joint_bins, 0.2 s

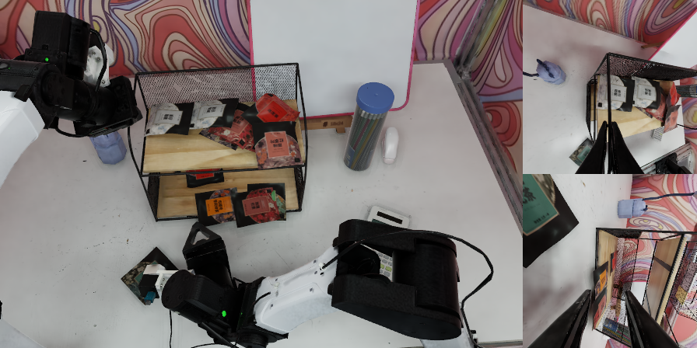R joints 76 115 54 25 55 -58, 244 88 68, 91 24 -33, 32 7 94, 44. L joints -13 91 91 -54 12 -21, 394 182 241, 51 -32 -80, 0 -93 37, 4. Camera -120 -1 790, 57 -3 -82, -6 -100 -1

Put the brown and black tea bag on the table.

121 137 130 134 129 129 124 128 128 128 128 128 128 0
